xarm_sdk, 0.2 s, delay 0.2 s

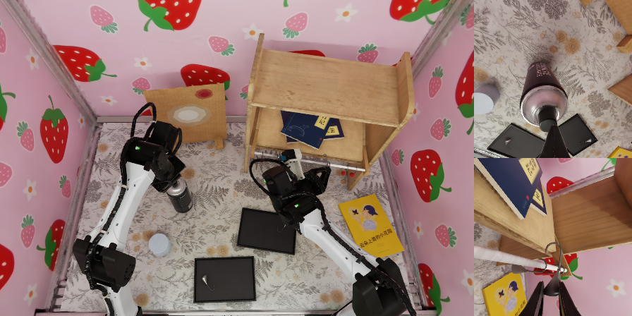R 395 -256 259, 64 -75 -19, -14 -36 92, 18. L 395 190 218, 19 -6 -98, 70 -69 19, 0. Camera 0 0 1085, 47 0 -88, -1 -100 0
right.set_servo_cartesian([395.3, -256.1, 259.4, 101.6, -19.7, 36.7])
right.set_gripper_position(157)
left.set_servo_cartesian([394.8, 190.0, 218.2, 169.3, -5.1, 46.8])
left.set_gripper_position(0)

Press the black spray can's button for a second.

right.set_servo_cartesian([401.2, -249.3, 243.1, 101.5, -19.7, 36.8])
right.set_gripper_position(0)
